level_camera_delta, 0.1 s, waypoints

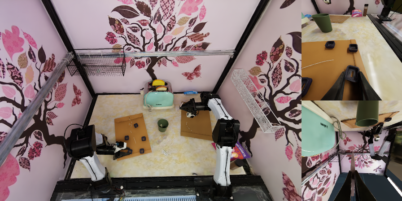R 211 695 533, -98 17 6, -6 -2 -100, 9. L -159 884 302, 91 41 8, 9 0 -100, 31. Camera 907, 0 76 65, 100 0 0

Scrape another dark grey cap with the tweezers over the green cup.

R500500500500500500491 L498490506508500502488
